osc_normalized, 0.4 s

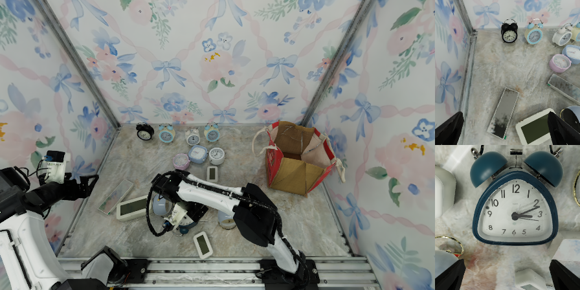R 205 49 79, 10 -12 -99, 64 76 -3, 91. L 244 410 261, 80 -6 -59, -7 -100 0, 91. Camera -46 -48 796, 63 0 -78, 0 -100 0

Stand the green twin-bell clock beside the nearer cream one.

[-0.011, 0.065, -0.011, 0.014, -0.004, 0.024, -1.00, 0.000, 0.000, 0.000, 0.000, 0.000, 0.000, -1.00]
